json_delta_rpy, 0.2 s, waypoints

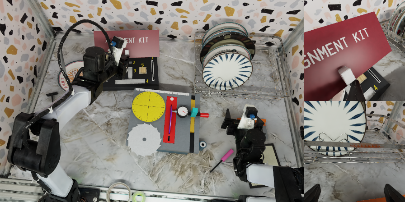R 351 -310 88, 96 -9 -26, -8 -100 5, 93. L 505 154 186, 80 -47 -38, -50 -87 2, 0. Camera -7 22 887, 43 2 -90, 8 -100 1

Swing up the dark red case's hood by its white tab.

{"right": {"position": {"x": 0.1, "y": 0.0, "z": 0.2}}, "left": {"position": {"x": 40.8, "y": 15.1, "z": 18.5}, "rotation": {"roll": 1.1, "pitch": 0.8, "yaw": 8.4}}}
